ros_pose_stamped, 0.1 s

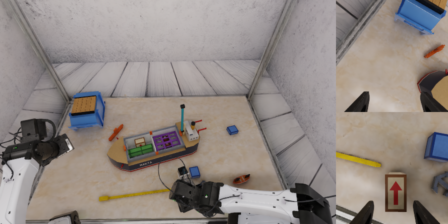R 119 -126 61, 40 16 -90, 34 -94 -2, 58. L 262 372 201, 54 13 -83, 50 -85 19, 69. Camera -136 -49 865, 66 -1 -75, -2 -100 -1
right_pose: {position: {x: 0.1191, y: -0.1255, z: 0.0608}, orientation: {x: -0.961, y: -0.166, z: -0.217, w: 0.047}}
right_gripper: {position: 0.0584}
left_pose: {position: {x: 0.2621, y: 0.3722, z: 0.2014}, orientation: {x: 0.916, y: 0.276, z: 0.289, w: 0.016}}
left_gripper: {position: 0.0689}

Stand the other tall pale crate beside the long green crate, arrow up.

right_pose: {position: {x: 0.1239, y: -0.1234, z: 0.0519}, orientation: {x: -0.960, y: -0.171, z: -0.217, w: 0.048}}
right_gripper: {position: 0.0598}
left_pose: {position: {x: 0.2621, y: 0.3722, z: 0.2014}, orientation: {x: 0.916, y: 0.276, z: 0.290, w: 0.016}}
left_gripper: {position: 0.0695}
